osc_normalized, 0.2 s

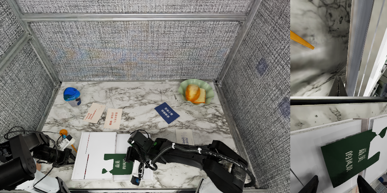R 157 13 65, 7 50 -86, 12 85 51, 64. L 163 294 31, 1 -64 -77, 3 -77 64, 0. Camera -124 -53 888, 64 0 -77, 0 -100 0

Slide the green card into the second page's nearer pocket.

[0.003, 0.026, -0.017, 0.000, 0.000, 0.000, -0.37, 0.000, 0.000, 0.000, 0.000, 0.000, 0.000, 1.00]
